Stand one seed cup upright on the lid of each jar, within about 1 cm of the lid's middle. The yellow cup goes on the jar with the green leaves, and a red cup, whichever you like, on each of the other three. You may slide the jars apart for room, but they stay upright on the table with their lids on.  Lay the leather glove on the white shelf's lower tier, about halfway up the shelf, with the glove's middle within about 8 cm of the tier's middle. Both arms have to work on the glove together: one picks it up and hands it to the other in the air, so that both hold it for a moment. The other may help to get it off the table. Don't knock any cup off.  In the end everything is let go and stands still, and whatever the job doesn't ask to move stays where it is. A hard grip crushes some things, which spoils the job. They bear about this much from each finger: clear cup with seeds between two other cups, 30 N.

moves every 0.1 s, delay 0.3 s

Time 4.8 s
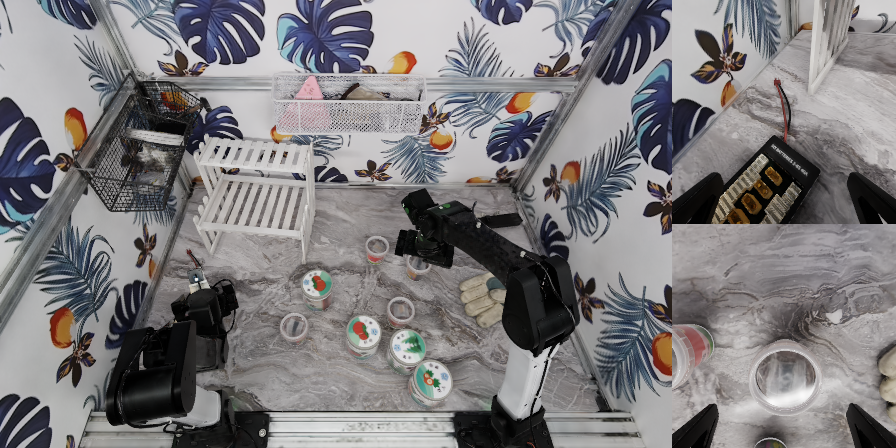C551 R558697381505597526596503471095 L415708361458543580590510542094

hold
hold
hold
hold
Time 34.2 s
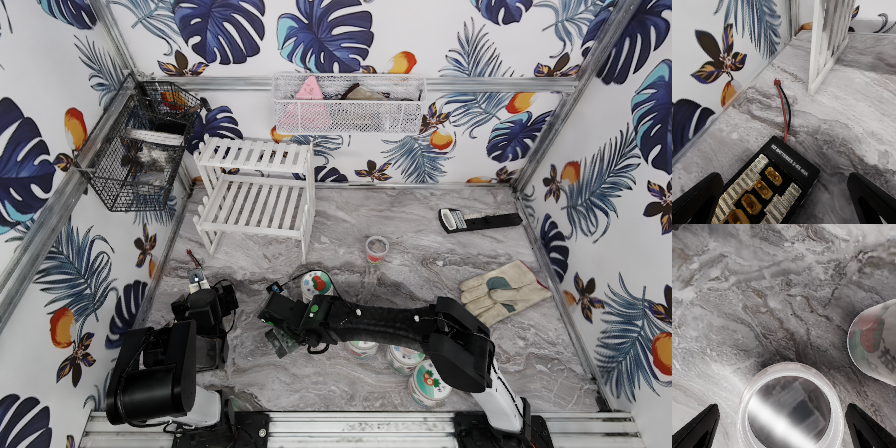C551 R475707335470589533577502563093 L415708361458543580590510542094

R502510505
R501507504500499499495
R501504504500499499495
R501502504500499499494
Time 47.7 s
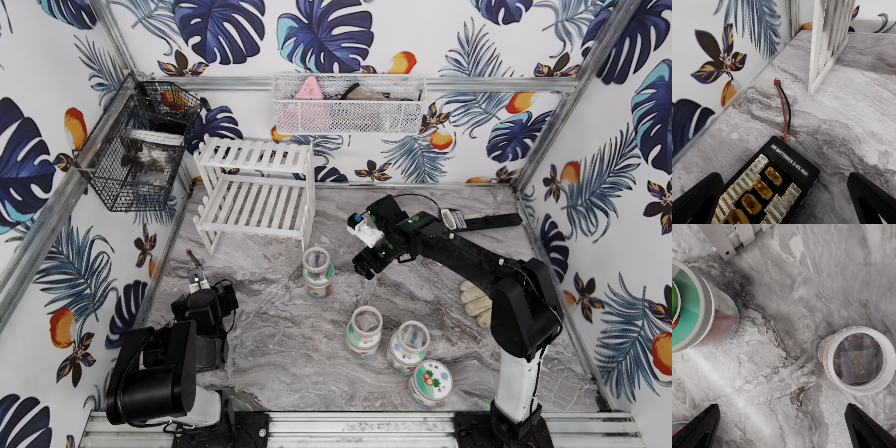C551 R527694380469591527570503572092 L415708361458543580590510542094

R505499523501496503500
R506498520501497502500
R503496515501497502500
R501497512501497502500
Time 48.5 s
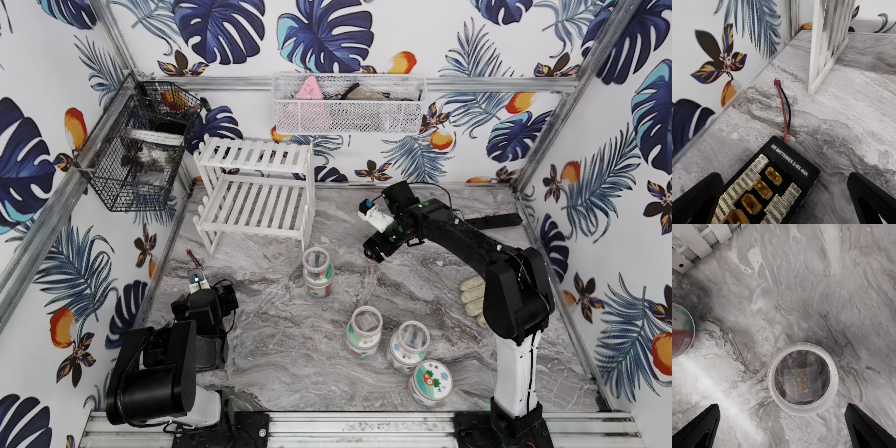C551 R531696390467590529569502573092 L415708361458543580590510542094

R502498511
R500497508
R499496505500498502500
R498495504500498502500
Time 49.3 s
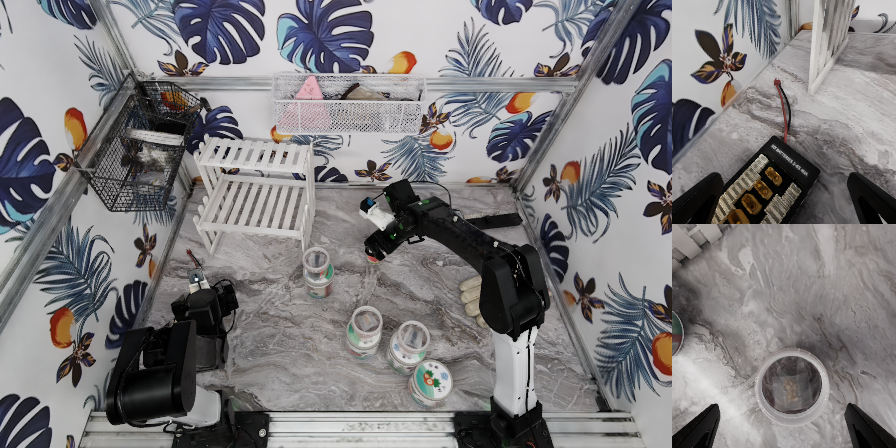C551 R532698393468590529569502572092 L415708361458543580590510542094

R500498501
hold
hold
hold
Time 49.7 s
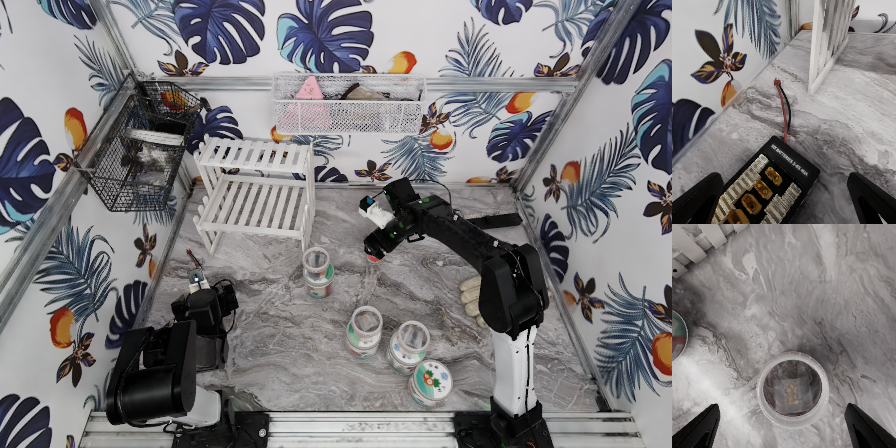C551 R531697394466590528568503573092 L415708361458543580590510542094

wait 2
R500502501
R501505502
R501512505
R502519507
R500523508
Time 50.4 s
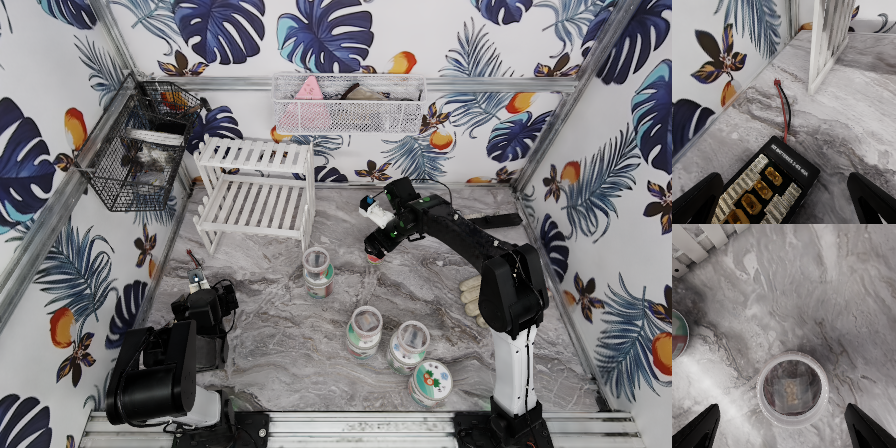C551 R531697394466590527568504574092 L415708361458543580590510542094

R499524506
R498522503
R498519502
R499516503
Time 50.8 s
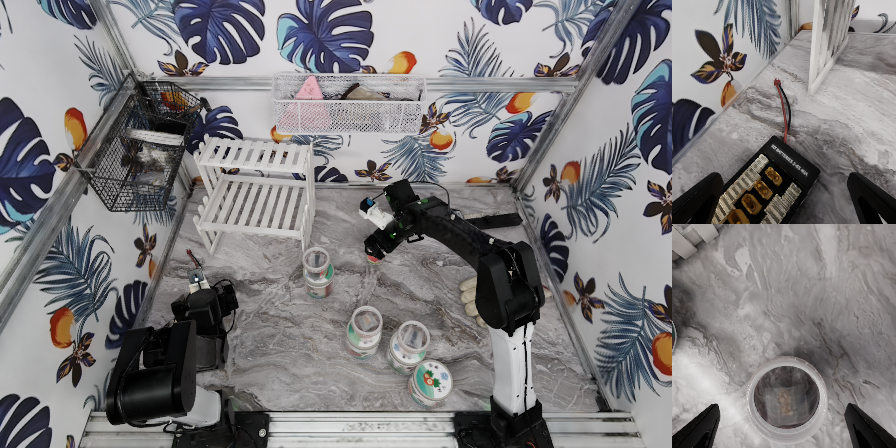C551 R532702396466590527568504573092 L415708361458543580590510542094

R499513502
R499513501
R499513500
R499514501
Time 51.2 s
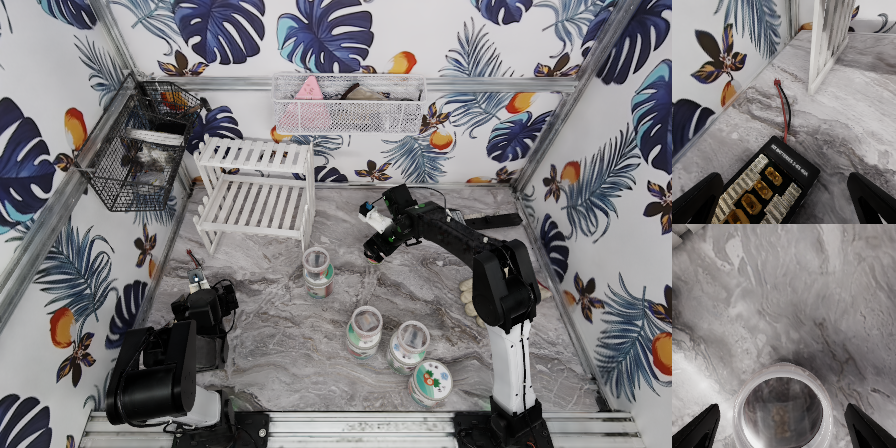C551 R532706396466590527568504573092 L415708361458543580590510542094

R500515500
R500512499500500500495
R501509498500500500495
R500506499501500500494
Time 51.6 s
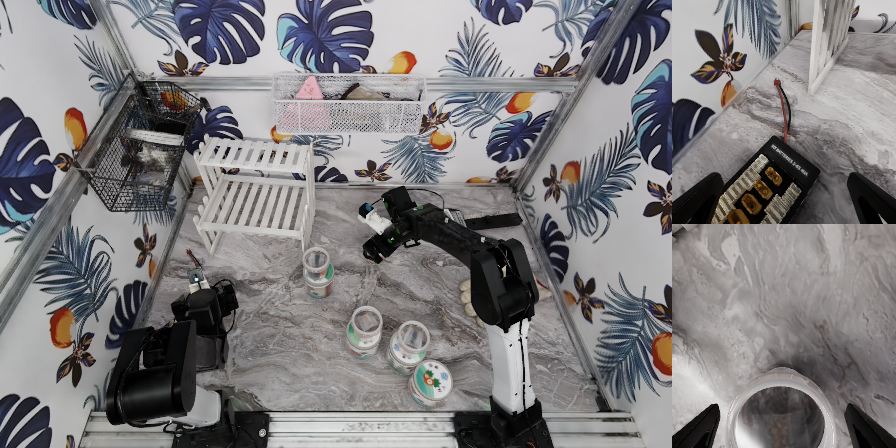C551 R531708397466590528568503573092 L415708361458543580590510542094

R501506499501500500494
R501506498500500500494
R501505498500500500494
R501503499500500500494
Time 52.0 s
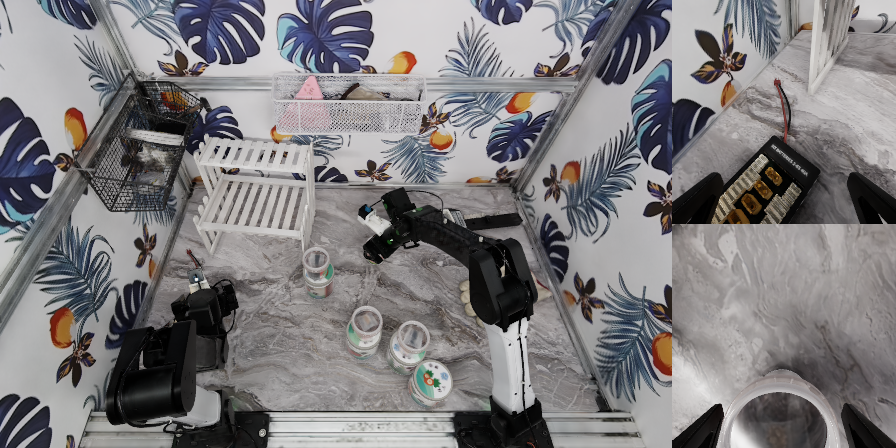C551 R531709397466590528568503573085 L415708361458543580590510542094

R500502500500500500494
R500500500500500500494
R500500500500500500494
R500500500500500500494
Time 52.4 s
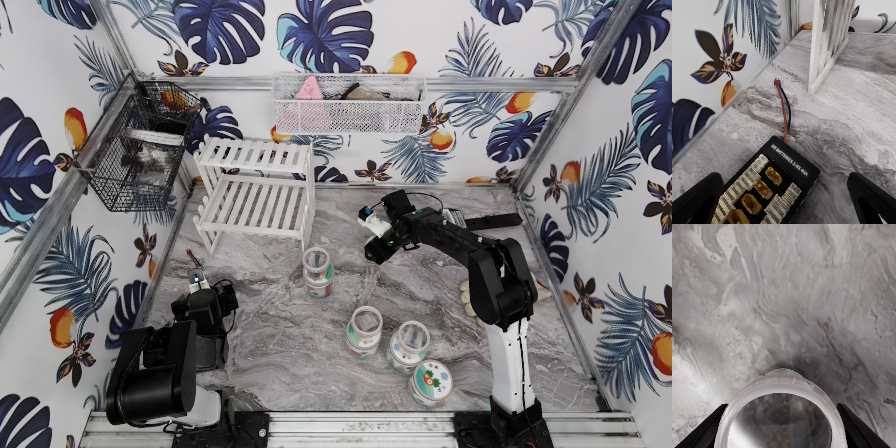C551 R531711397466590528568503573077 L415708361458543580590510542094

R500500500500500500494
R500500500500500500494
R500500500500500500495
R500500500500500500495
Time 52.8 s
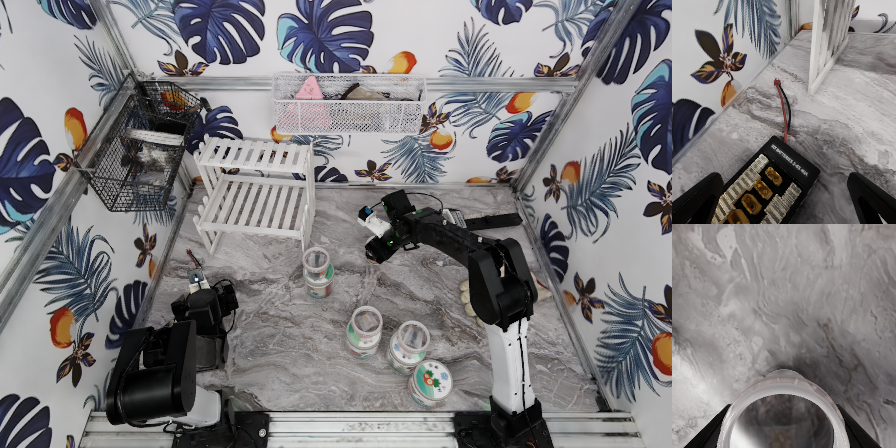C551 R531711397465590528568503573070 L415708361458543580590510542094

R500500500500500500507
hold
hold
hold
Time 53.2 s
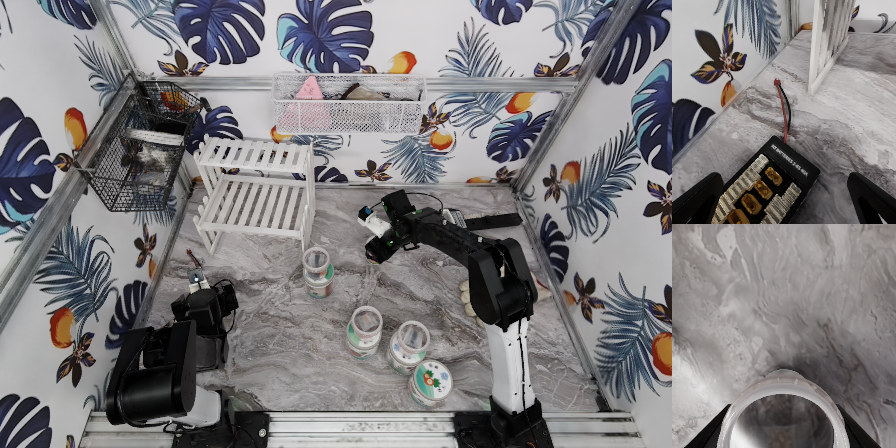C551 R531711397465590528568503573070 L415708361458543580590510542094

R503494494
R506488487500499500500
R513483475
R518477464499498499500
R519473463
R518469465
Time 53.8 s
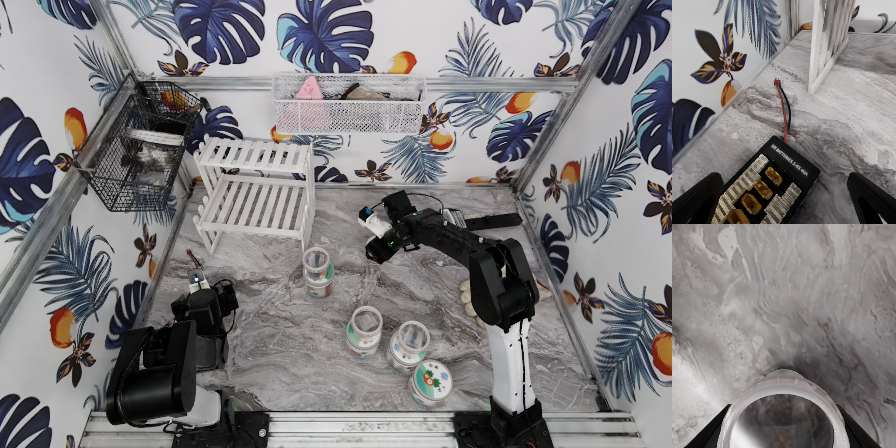C551 R532711394465590528567503574070 L415708361458543580590510542094

R518466467504499501500
R519466465504499502500
R519466465504498502500
R519468466504498502500
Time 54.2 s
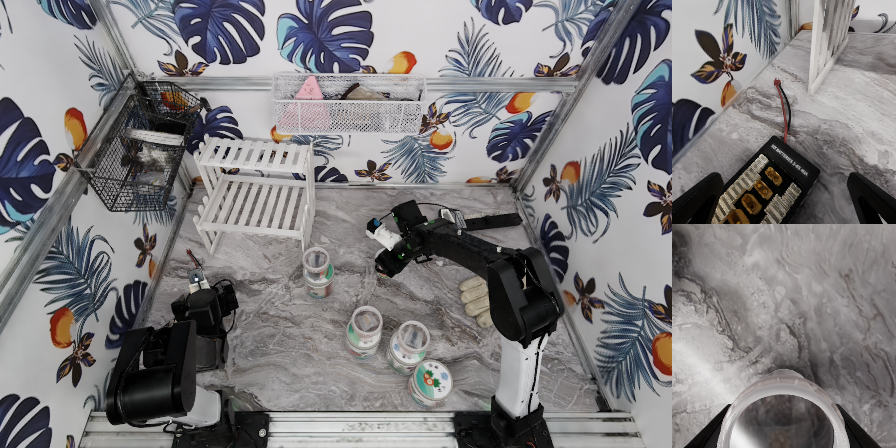C551 R538708383467591524566504575070 L415708361458543580590510542094

R520470465503499501500
R521473462
R521474461502499501500
R522475461
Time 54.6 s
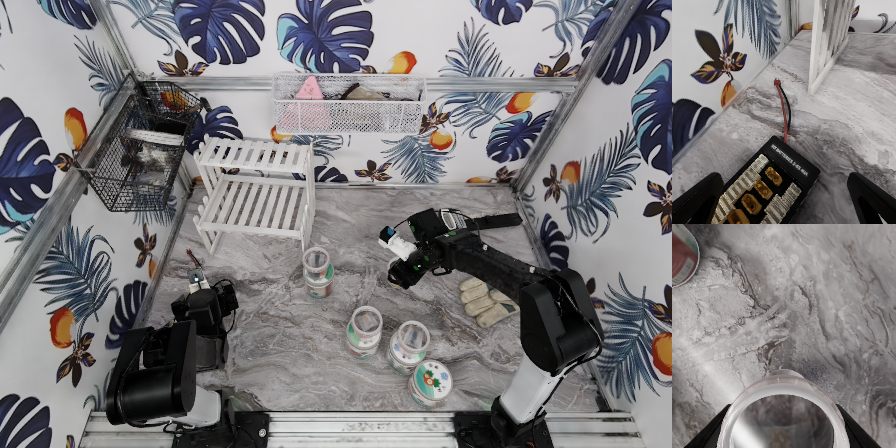C551 R545701372466591526566503575070 L415708361458543580590510542094

R522476461501498501500
R522477460
R522479458
R521480456
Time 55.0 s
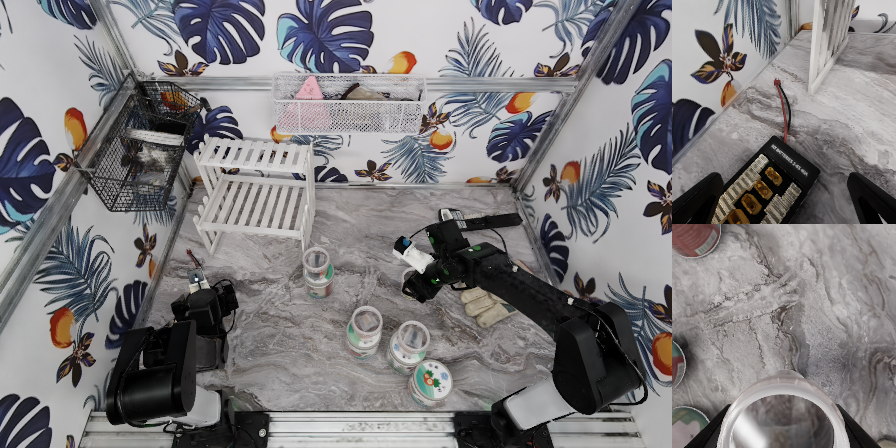C551 R553695359466590527566502575070 L415708361458543580590510542094

R521481456499497501500
R521481455499497501500
R519483453498497500500
R516484450498497500500
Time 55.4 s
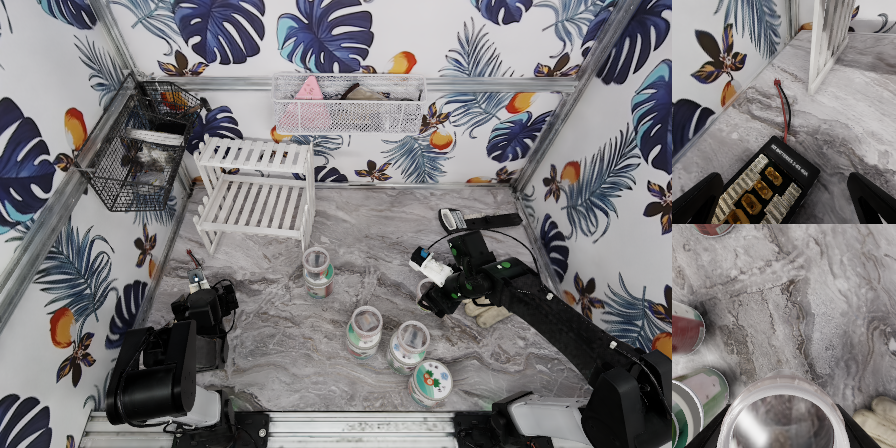C551 R559690349466590528565501576070 L415708361458543580590510542094

R515486449497497500500
R510489448497497501500
R504492446496497501500
R500494445496498501500
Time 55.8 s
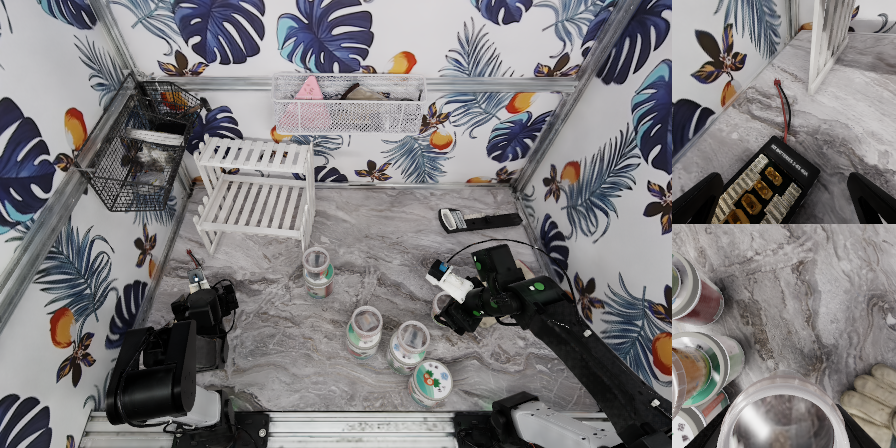C551 R566684335465589529564500577070 L415708361458543580590510542094

R494497445496499500500
R494499450496502499500
R495502458496504499500
R500502469497508499500
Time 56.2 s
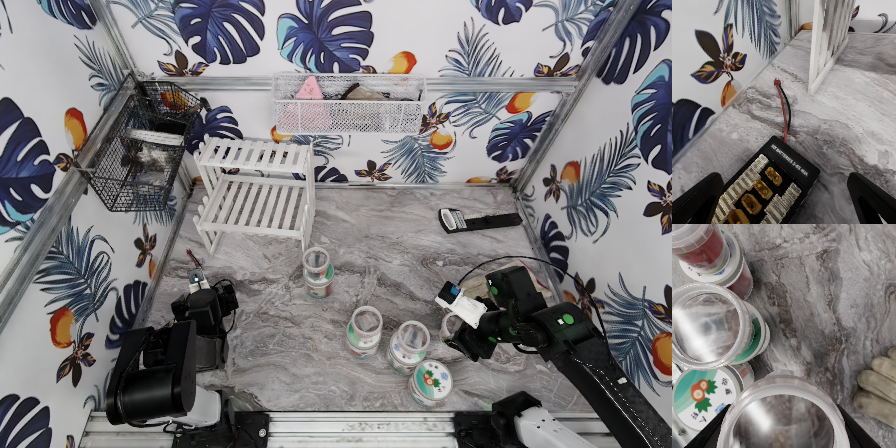C551 R565680320461588527559501581070 L415708361458543580590510542094

R502503478497510498500
R503501484499510499500
R503499488500510499500
R504499492501510500500
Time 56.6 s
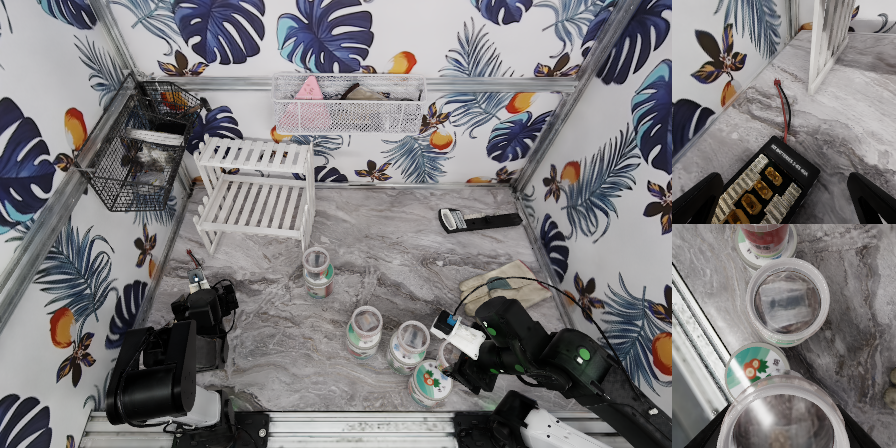C551 R561681308460589523554502584070 L415708361458543580590510542094

R505498494501509500500
R505498496501508501500
R504498496502507501500
R503498495502506501500
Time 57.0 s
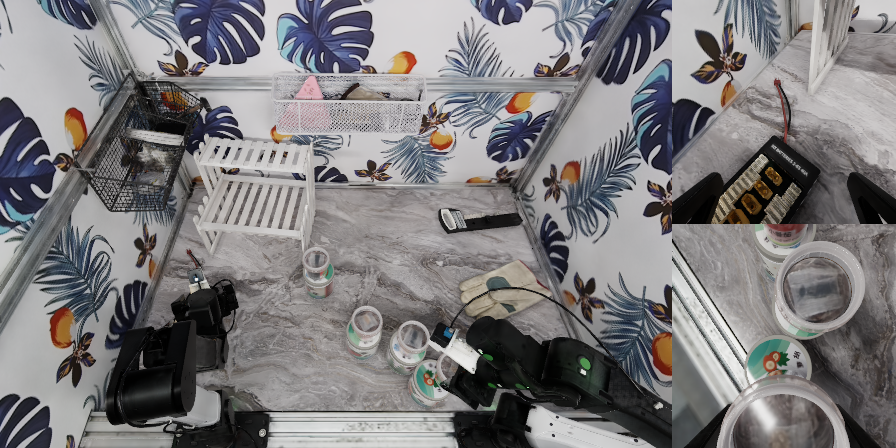C551 R560681303461590522556503583070 L415708361458543580590510542094

R503498496502506500500
R505497500502506500500
R506497504502506501500
R506497505502505501500
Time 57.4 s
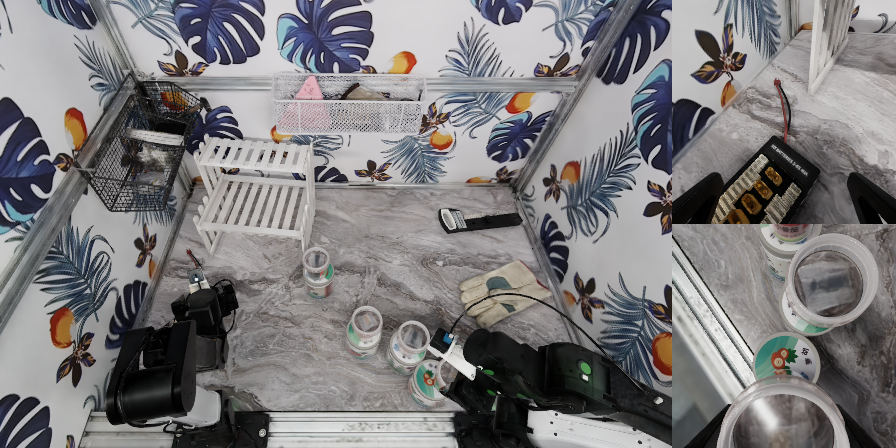C551 R559682299462590522557504582070 L415708361458543580590510542094

R505497504502504501500
R505497503502503501500
R504497502502503500500
R503498502
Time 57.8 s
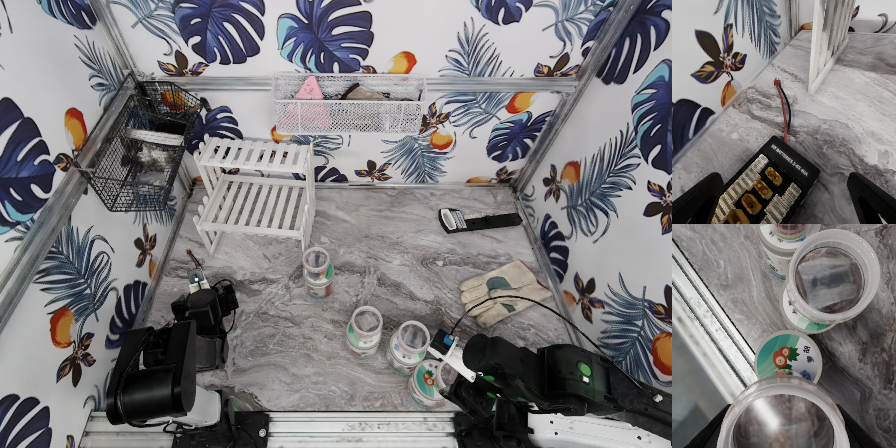C551 R559682300462590523559504581070 L415708361458543580590510542094

R502498502
R500498501
R499498500
R499498500
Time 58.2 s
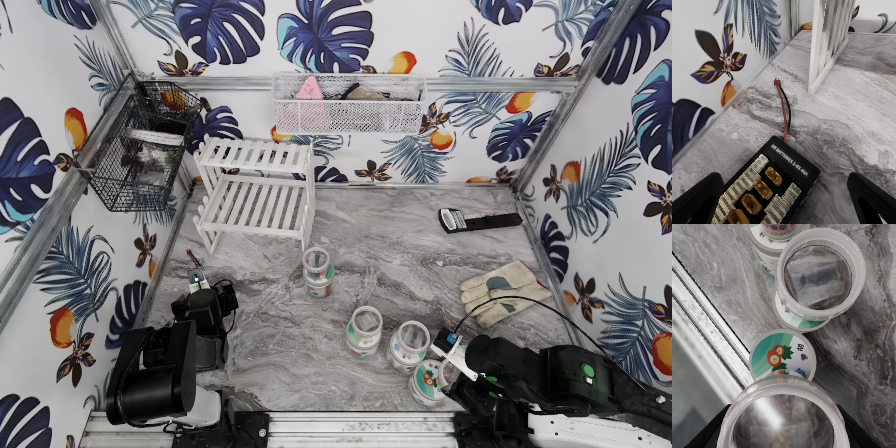C551 R560681300463589526561502579070 L415708361458543580590510542094

R499498500
R499498499
R499498499
R499498500
R499498500
R499498500
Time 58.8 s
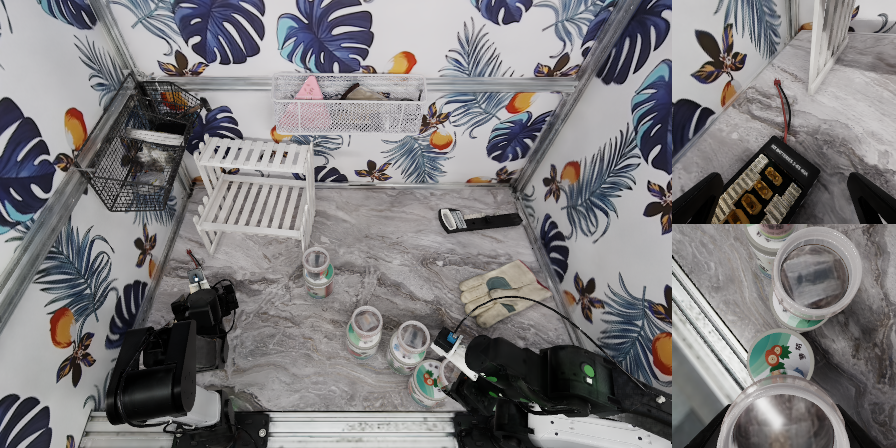C551 R560681300464589526561502579070 L415708361458543580590510542094

R499498500
hold
hold
hold
hold
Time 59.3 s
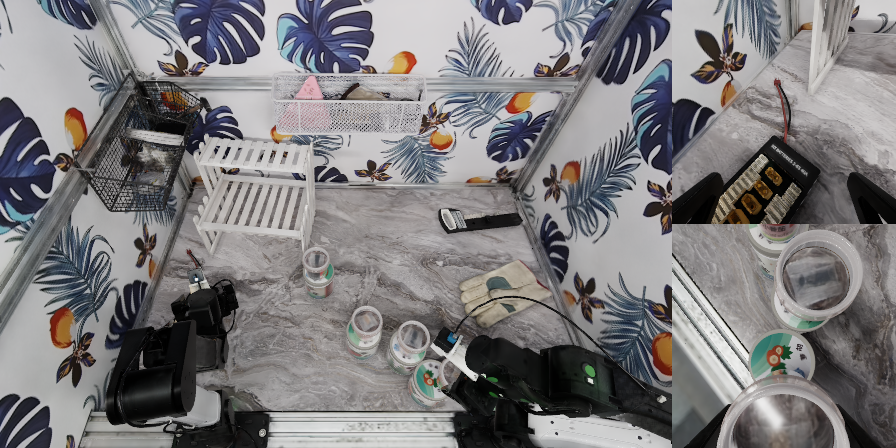C551 R560681300463589526561502579070 L415708361458543580590510542094

R496503503
R492505506
R487508510
R483511511
R483512509
R486514505499497501500
R490515503499497501500
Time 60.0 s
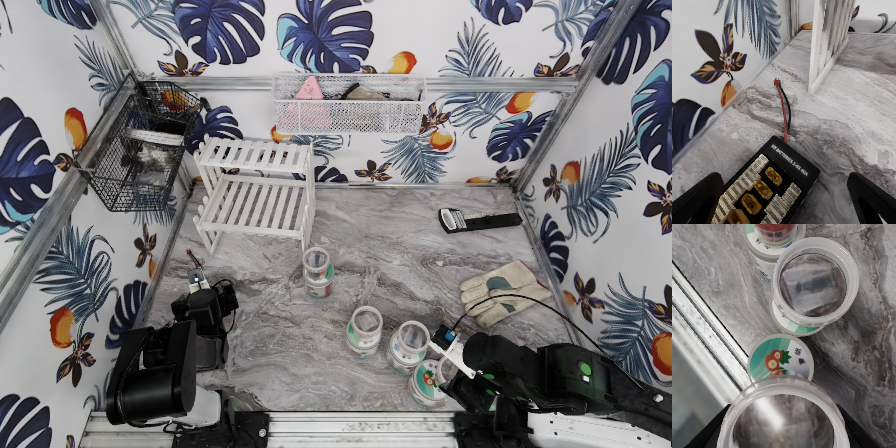C551 R558681303464589527563502578070 L415708361458543580590510542094

R492515502
R493514501
R494513500
R495514500
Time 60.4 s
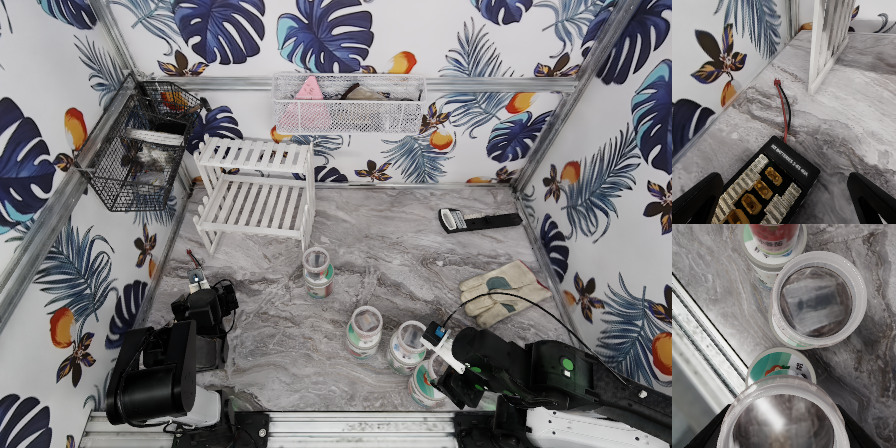C551 R556684304463589527562502578070 L415708361458543580590510542094

R497514500
R497513500
R497510500
R497508499
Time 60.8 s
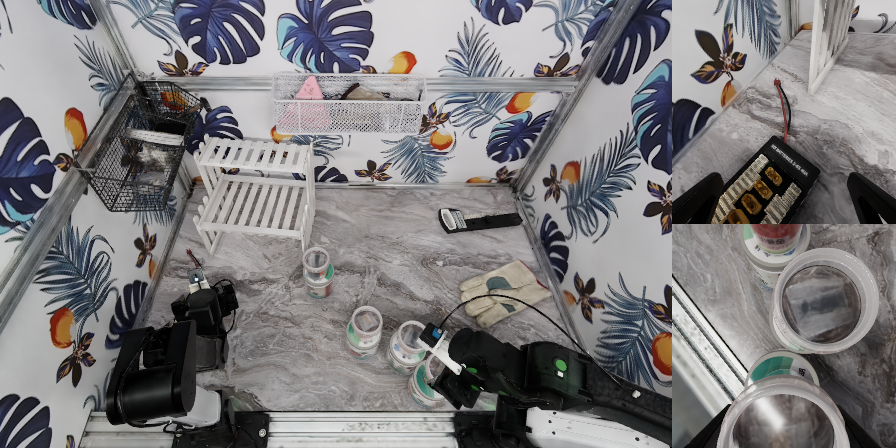C551 R555686304463589527562502578070 L415708361458543580590510542094

R498507499
R498507499
R499506499
R498503499
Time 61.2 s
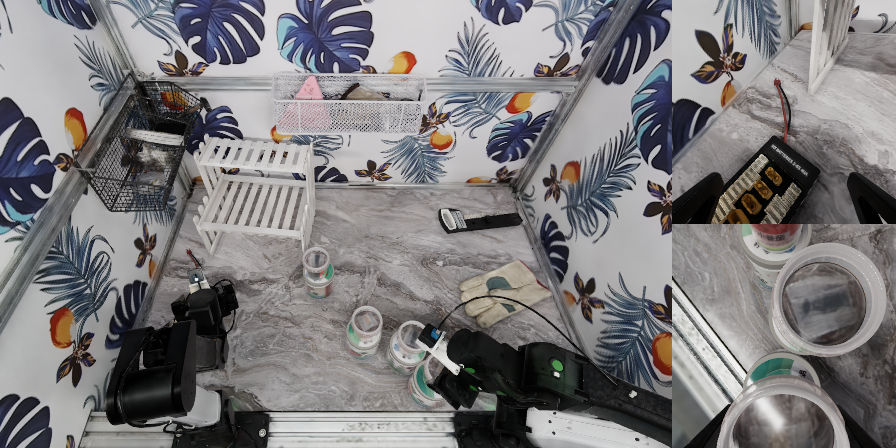C551 R555687304463589527562502579070 L415708361458543580590510542094

hold
hold
hold
hold
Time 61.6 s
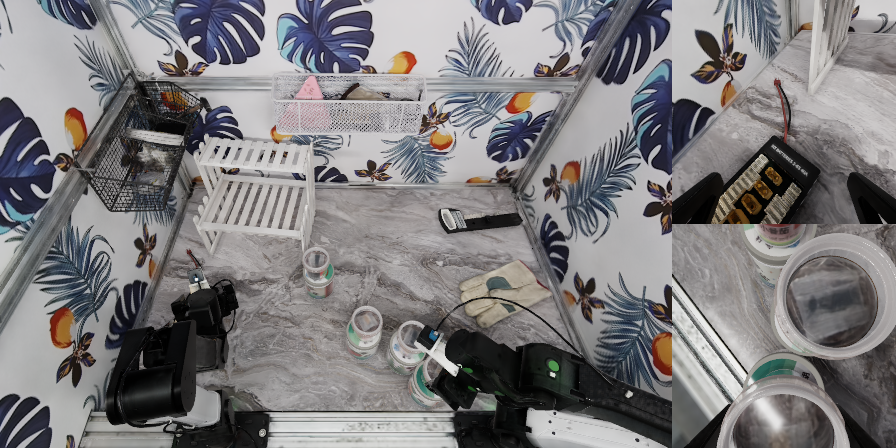C551 R554688304463589526561503579070 L415708361458543580590510542094

hold
R501501500500500500519
R501500500500500500519
R501500500500500500512
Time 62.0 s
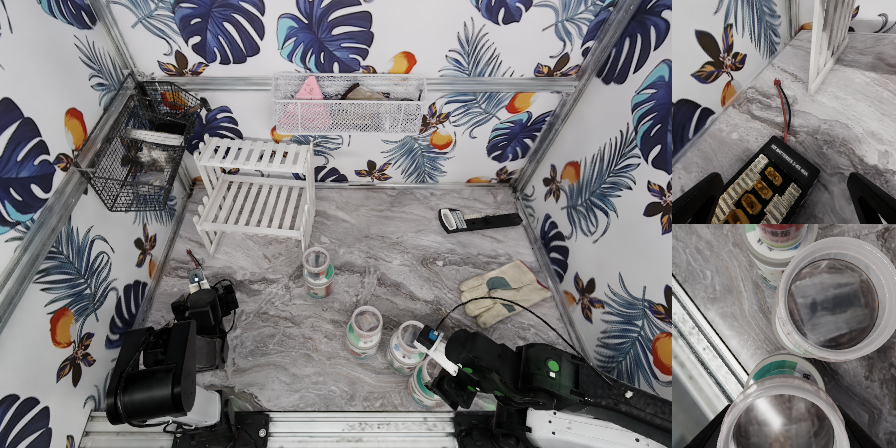C551 R554688304462589526561503579070 L415708361458543580590510542094

hold
hold
hold
R505492497
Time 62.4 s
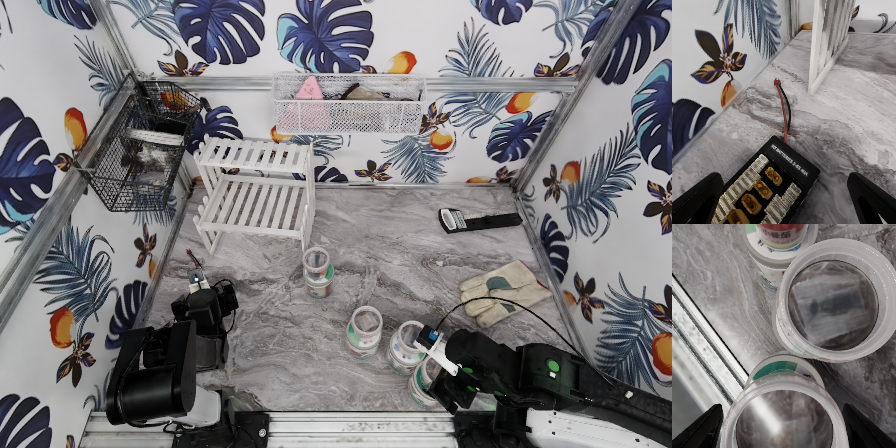C551 R554688304462589526561503579088 L415708361458543580590510542094

R509483495499499501500
R518467495498500501500
R524453497497501501500
R529455506496505496495
R532467512494506491495
R531487520492509484494
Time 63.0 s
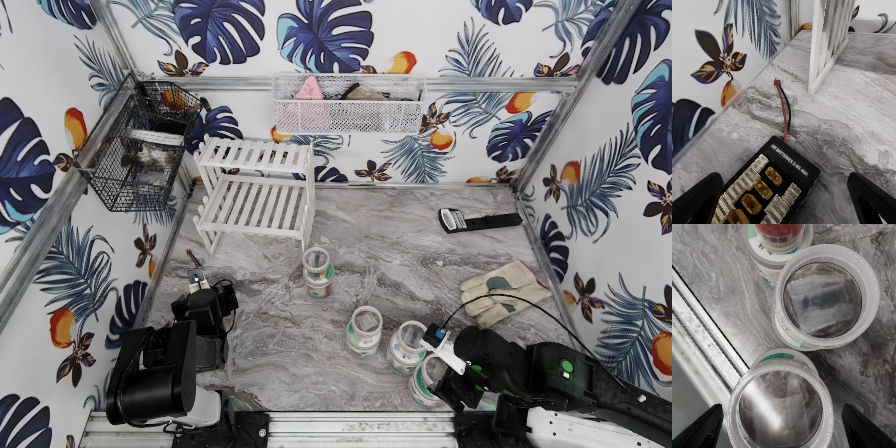C551 R557680305460588526562505578088 L415708361458543580590510542094

R527499525491509480494
R521507528492509479494
R519509531495511479494
R518511535499513479494
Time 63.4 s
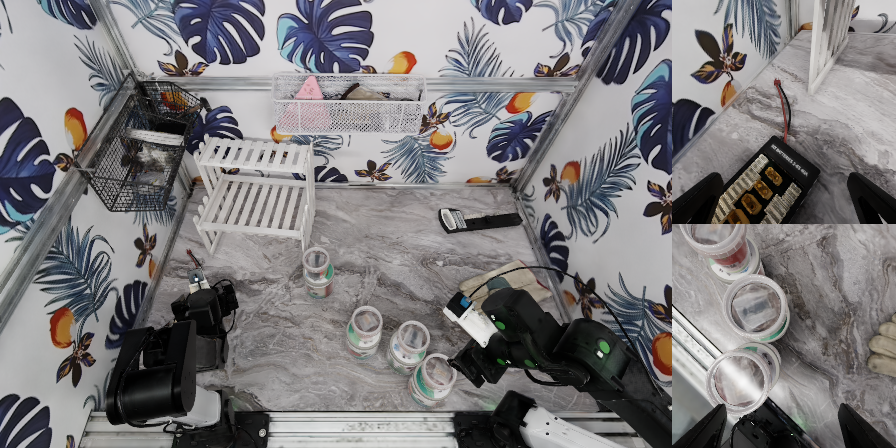C551 R566672313473592528574501567080 L415708361458543580590510542094

R518511537501514478494
R517512540504516478494
R515512543506517478494
R514513543508517478494
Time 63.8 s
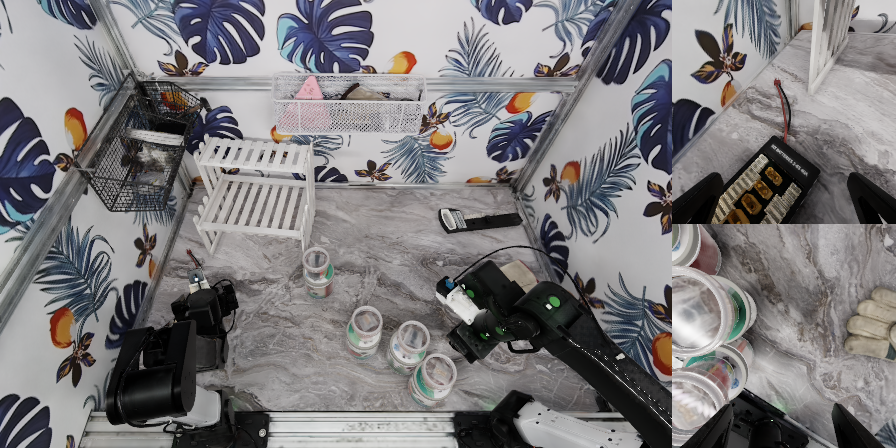C551 R570678323497598521579490560072 L415708361458543580590510542094

R513514543508517477494
R513515541509517477494
R512516540510516476494
R512517538511515475494
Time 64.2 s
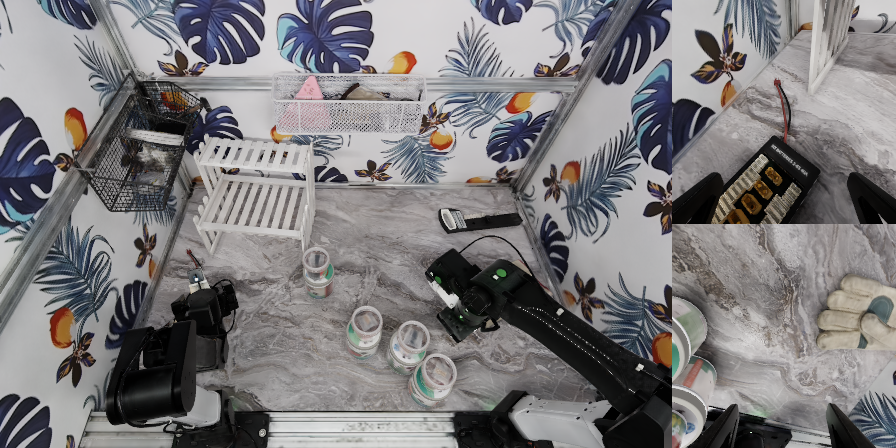C551 R572685332519596520582473551064 L415708361458543580590510542094

R512517536511514474494
R510518533512513474494
R509517531512511474494
R507508522511508481494
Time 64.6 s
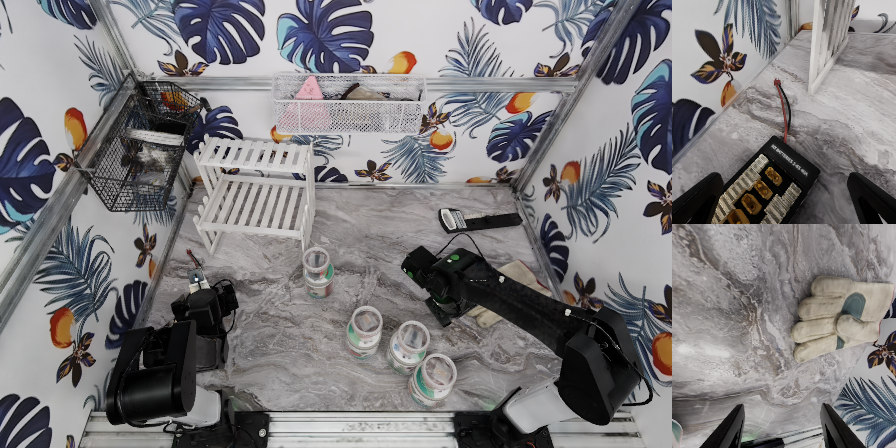C551 R575695345547586519578450537055 L415708361458543580590510542094

R507506519510506482494
R507504516510505483494
R506506515508505482494
R507505510506503483494
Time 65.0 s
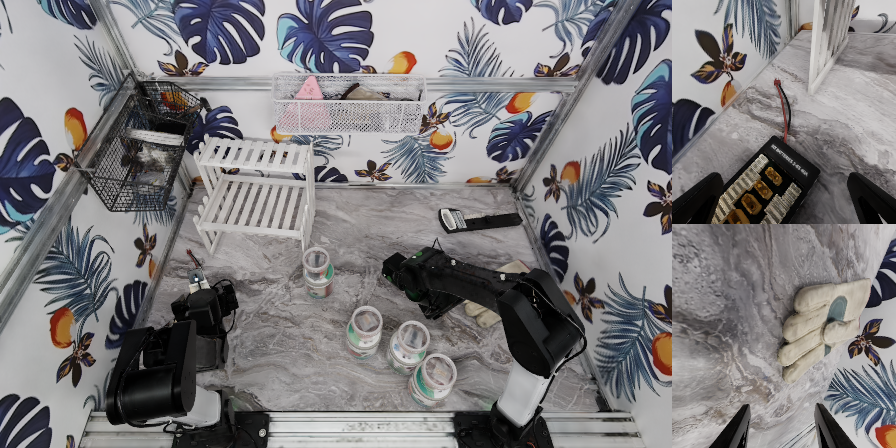C551 R576703352564575519570433526046 L415708361458543580590510542094

R507502507505503485494
R507498505504502487494
R507499504503502487494
R507500502501501487494
